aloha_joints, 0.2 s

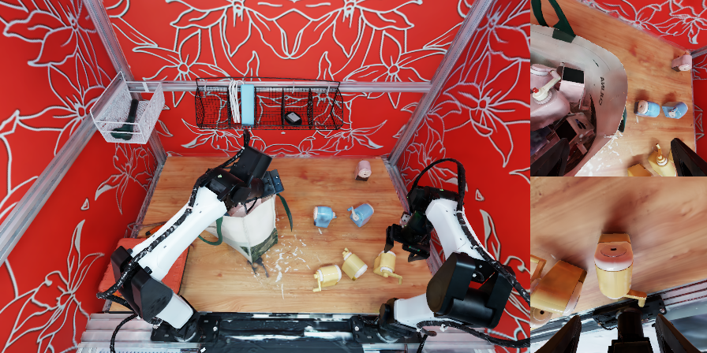R joints -17 83 68 -85 -1 7, 188 -357 138, -17 7 -98, -40 -92 0, 66. L joints -36 88 93 -53 -7 -47, 334 66 289, 60 -31 -74, 8 -89 44, 91. Camera -135 67 880, 65 0 -76, 0 -100 0
[-0.634, 1.531, 1.626, -0.924, -0.120, -0.826, 0.99, -0.289, 1.453, 1.183, -1.490, -0.009, 0.125, 0.73]

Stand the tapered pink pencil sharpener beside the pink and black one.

[-0.585, 1.584, 1.644, -0.997, -0.142, -0.921, 1.00, -0.289, 1.453, 1.183, -1.490, -0.009, 0.125, 0.74]
